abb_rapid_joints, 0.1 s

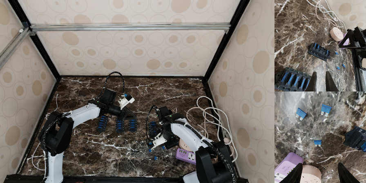R joints 19 84 52 -58 1 -94, 222 -232 72, 1 -2 -100, 92 39 1, 64. L joints -30 120 82 -15 53 9, 356 -56 119, -9 -88 -48, -82 -21 53, 15. Camera -100 -74 929, 62 -1 -79, -2 -100 -1
T_ROB_R: MoveAbsJ [19.5,83.5,52.1,-57.8,1.4,-94.0], vmax, fine, tool0;
T_ROB_R: g_MoveTo 64.1;
T_ROB_L: MoveAbsJ [-29.9,120.5,82.4,-15.0,53.2,9.3], vmax, fine, tool0;
T_ROB_L: g_MoveTo 15.3;

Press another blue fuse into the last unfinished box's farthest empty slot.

T_ROB_R: MoveAbsJ [19.4,84.3,50.3,-56.9,0.8,-95.1], vmax, fine, tool0;
T_ROB_R: g_MoveTo 64.7;
T_ROB_L: MoveAbsJ [-29.2,117.6,80.3,-14.8,55.4,6.6], vmax, fine, tool0;
T_ROB_L: g_MoveTo 16.4;
